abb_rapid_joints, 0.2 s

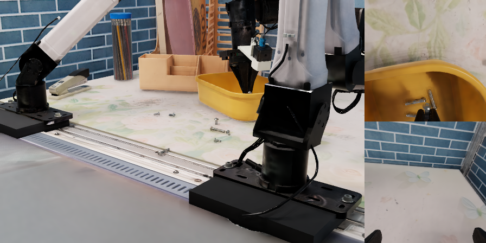R joints -2 88 13 65 4 -8, 367 -331 123, 98 -11 -19, -8 -99 15, 94. L joints -43 137 122 -72 12 83, 324 -48 65, -11 -18 -98, -80 60 -2, 3. Camera -539 -562 296, 74 60 -30, 63 -78 0
T_ROB_R: MoveAbsJ [-1.9,88.2,12.6,65.1,4.1,-7.7], vmax, fine, tool0;
T_ROB_R: g_MoveTo 93.6;
T_ROB_L: MoveAbsJ [-43.1,137.3,122.5,-72.3,11.6,82.9], vmax, fine, tool0;
T_ROB_L: g_MoveTo 3.4;

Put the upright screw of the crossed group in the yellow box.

T_ROB_L: MoveAbsJ [-43.1,139.5,119.3,-68.4,13.5,84.5], vmax, fine, tool0;
T_ROB_L: g_MoveTo 0.0;
